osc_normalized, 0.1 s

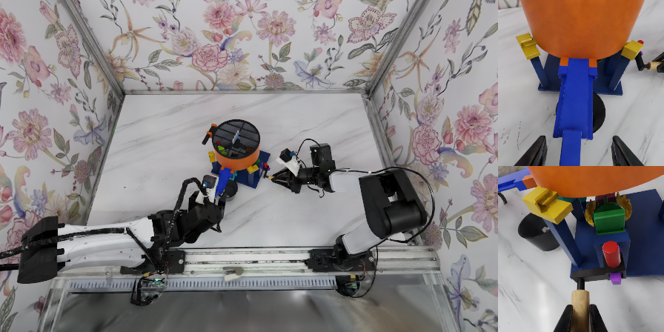R 269 -100 70, 19 86 -48, 91 -33 -24, 14. L 183 100 128, 81 -31 -50, -35 -94 2, 55. Camera -159 4 903, 50 -1 -87, -1 -100 0

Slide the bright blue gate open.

[0.009, 0.014, 0.015, 0.006, -0.004, -0.020, 1.00, 0.000, 0.000, 0.000, 0.000, 0.000, 0.000, -0.17]
